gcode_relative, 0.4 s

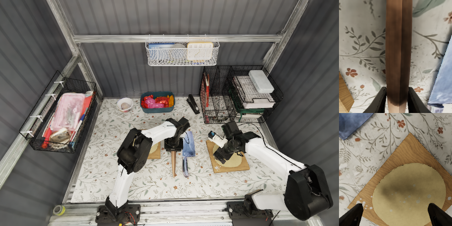R 262 -219 84, 27 9 -96, 70 -70 13, 88. L 304 37 21, -1 1 -100, -3 -100 -1, 27. Camera -117 65 882, 63 -1 -77, -2 -100 -1

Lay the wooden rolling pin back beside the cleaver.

T2 G91 G1 X-0.8 Y0.5 Z-1.0 A-0.1 B-0.2 C0.1 S43.8
